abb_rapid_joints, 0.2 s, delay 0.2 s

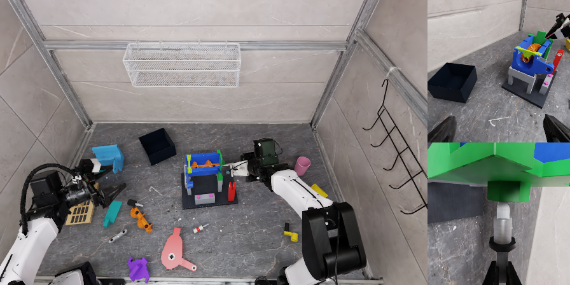R joints 13 88 55 -12 -11 -87, 401 -181 139, 63 34 -70, 71 11 69, 9. L joints 19 57 31 -8 63 31, 287 247 216, 65 -72 -24, -74 -67 1, 88. Camera -115 -77 873, 65 1 -76, 1 -100 0
T_ROB_R: MoveAbsJ [12.7,88.2,55.0,-12.3,-11.1,-87.5], vmax, fine, tool0;
T_ROB_R: g_MoveTo 9.2;
T_ROB_L: MoveAbsJ [19.0,57.4,31.3,-8.2,62.8,31.0], vmax, fine, tool0;
T_ROB_L: g_MoveTo 88.0;

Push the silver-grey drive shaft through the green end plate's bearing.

T_ROB_R: MoveAbsJ [14.9,88.5,55.6,-12.1,-8.8,-85.8], vmax, fine, tool0;
T_ROB_R: g_MoveTo 0.0;
